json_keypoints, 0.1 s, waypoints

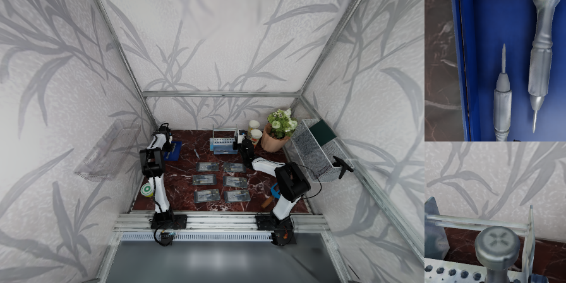R 491 -116 206, 97 18 -19, 18 -98 -1, 14. L 479 412 58, 20 19 -96, -7 -98 -21, 22. Camera -111 53 895, 63 1 -77, 1 -100 0
{"right": {"points": [374.6, -137.4, 228.4, 487.4, -99.1, 206.3, 493.6, -132.3, 206.1]}, "left": {"points": [454.7, 389.6, 173.4, 477.2, 391.6, 53.7, 480.2, 432.6, 62.3]}}

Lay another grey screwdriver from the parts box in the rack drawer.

{"right": {"points": [411.8, -131.3, 219.7, 524.4, -96.8, 193.0, 529.4, -124.0, 193.1]}, "left": {"points": [455.9, 389.8, 156.9, 478.0, 392.2, 37.2, 481.2, 432.5, 45.6]}}
